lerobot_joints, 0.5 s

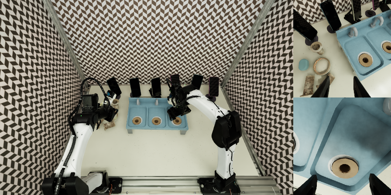R joints 27 116 104 -75 -2 -1, 354 -114 124, 3 6 -100, 47 -88 -4, 79. L joints 2 67 61 -40 22 22, 332 255 234, 66 -36 -66, -48 -88 0, 36. Camera -117 67 892, 63 1 -78, 0 -100 -1
{"right_j1.pos": 26.7, "right_j2.pos": 115.6, "right_j3.pos": 104.2, "right_j4.pos": -75.1, "right_j5.pos": -1.9, "right_j6.pos": -0.9, "right_grip.pos": 84, "left_j1.pos": 2.3, "left_j2.pos": 67.0, "left_j3.pos": 61.4, "left_j4.pos": -39.6, "left_j5.pos": 22.3, "left_j6.pos": 21.8, "left_grip.pos": 39}

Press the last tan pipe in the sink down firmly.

{"right_j1.pos": 27.3, "right_j2.pos": 117.7, "right_j3.pos": 105.8, "right_j4.pos": -78.6, "right_j5.pos": -0.4, "right_j6.pos": -0.4, "right_grip.pos": 85, "left_j1.pos": 3.3, "left_j2.pos": 67.9, "left_j3.pos": 60.7, "left_j4.pos": -38.7, "left_j5.pos": 24.2, "left_j6.pos": 23.1, "left_grip.pos": 38}
